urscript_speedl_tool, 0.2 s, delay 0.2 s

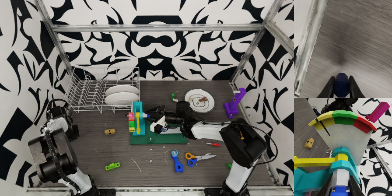R 6 695 453, -98 10 19, -1 -92 39, 26. L -403 846 400, -20 96 17, 91 12 41, 22. Camera 887, 1 78 63, 100 -1 0

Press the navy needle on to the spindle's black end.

speedl(in_tool([0.000, 0.000, 0.000, -0.13, -0.02, -0.50]), a=5) # right
rq_move(223) # right
speedl(in_tool([-0.050, 0.240, -0.110, -1.02, -0.48, -0.56]), a=5) # left
rq_move(234) # left
